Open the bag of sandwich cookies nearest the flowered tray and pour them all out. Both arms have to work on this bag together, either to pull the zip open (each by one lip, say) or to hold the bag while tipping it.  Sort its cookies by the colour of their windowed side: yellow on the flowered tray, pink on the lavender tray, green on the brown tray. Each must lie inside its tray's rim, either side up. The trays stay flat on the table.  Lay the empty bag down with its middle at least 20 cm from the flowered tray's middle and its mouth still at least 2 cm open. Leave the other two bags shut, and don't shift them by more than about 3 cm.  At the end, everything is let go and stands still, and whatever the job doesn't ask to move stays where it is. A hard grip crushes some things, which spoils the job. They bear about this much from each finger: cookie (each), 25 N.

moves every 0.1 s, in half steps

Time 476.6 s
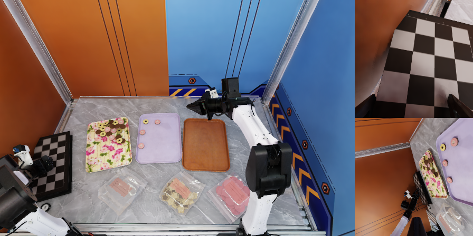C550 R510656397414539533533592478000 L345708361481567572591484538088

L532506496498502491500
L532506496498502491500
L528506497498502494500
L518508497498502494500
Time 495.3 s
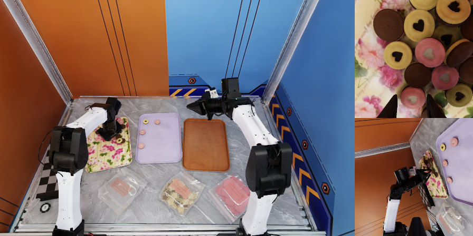C550 R510656397414539533533592478000 L414715400482597514567502574035

L500514500499498498495
L500512500499498498495
L501508502500498500495
L500506500
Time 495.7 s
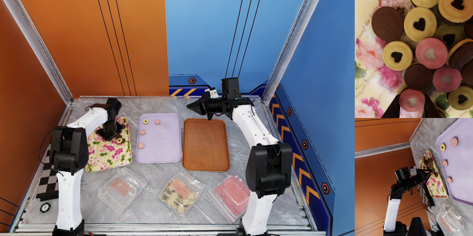C550 R510656397414539533533592478000 L414716400482597514567502575029

L500506500
L500506500
L502506499
L500494497
L500482497
L502456499
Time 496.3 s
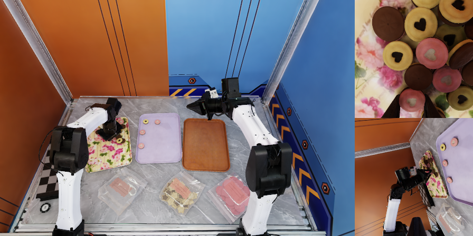C550 R510656397414539533533592478000 L414716400482597514566502575029

L501430502
L501434502
L502450499
L500472490
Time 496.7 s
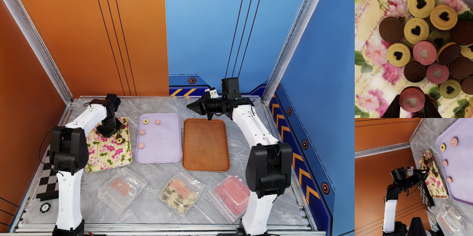C550 R510656397414539533533592478000 L414711400482597513566502575029

L500474493
L502472499
L500472500
L501474502
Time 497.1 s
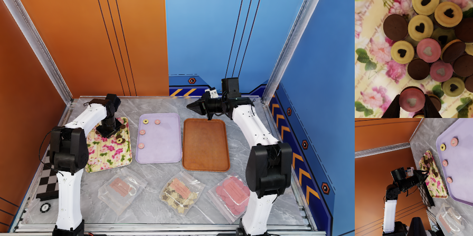C550 R510656397414539533533592478000 L414710399481598512566504575029

L502476503
L502480503
L501482504
L500484503
